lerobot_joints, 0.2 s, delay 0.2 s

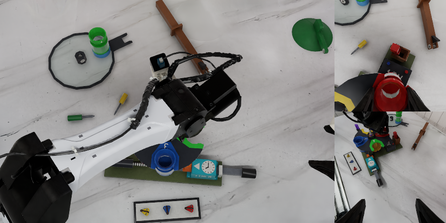R joints -35 66 61 -89 -51 -94, 198 -279 222, 42 67 -62, 85 -52 1, 72. L joints -55 116 98 -59 -32 -73, 327 0 124, 53 15 -83, 35 -94 5, 44. Camera -10 16 853, 41 -1 -91, -1 -100 1
{"right_j1.pos": -35.0, "right_j2.pos": 65.6, "right_j3.pos": 61.5, "right_j4.pos": -88.5, "right_j5.pos": -51.2, "right_j6.pos": -94.3, "right_grip.pos": 78, "left_j1.pos": -54.6, "left_j2.pos": 116.3, "left_j3.pos": 98.0, "left_j4.pos": -59.0, "left_j5.pos": -31.7, "left_j6.pos": -72.8, "left_grip.pos": 48}

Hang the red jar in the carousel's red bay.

{"right_j1.pos": -35.1, "right_j2.pos": 65.6, "right_j3.pos": 61.5, "right_j4.pos": -88.5, "right_j5.pos": -51.2, "right_j6.pos": -94.3, "right_grip.pos": 78, "left_j1.pos": -54.5, "left_j2.pos": 116.3, "left_j3.pos": 98.2, "left_j4.pos": -59.3, "left_j5.pos": -31.3, "left_j6.pos": -72.2, "left_grip.pos": 71}
